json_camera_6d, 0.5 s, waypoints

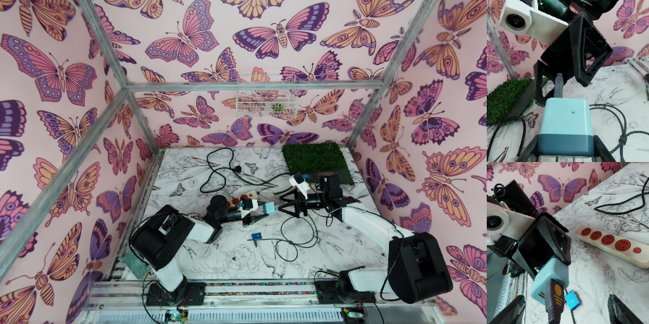R 149 158 772, -95 12 29, 24 -32 92, 74. L 81 183 778, 99 -11 13, 16 87 -46, 40. Camera 871, 0 -66 -75
{"right": {"position": [0.149, 0.158, 0.772], "rotation": [-0.201, -0.940, -0.274, 0.238, -0.319, 0.918], "gripper": 0.074}, "left": {"position": [0.081, 0.183, 0.778], "rotation": [0.063, -0.476, -0.877, 0.159, 0.872, -0.462], "gripper": 0.040}}

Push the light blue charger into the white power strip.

{"right": {"position": [0.127, 0.156, 0.776], "rotation": [-0.156, -0.964, 0.215, 0.229, 0.176, 0.957], "gripper": 0.074}, "left": {"position": [0.060, 0.178, 0.782], "rotation": [0.288, -0.241, -0.927, 0.396, 0.911, -0.113], "gripper": 0.000}}
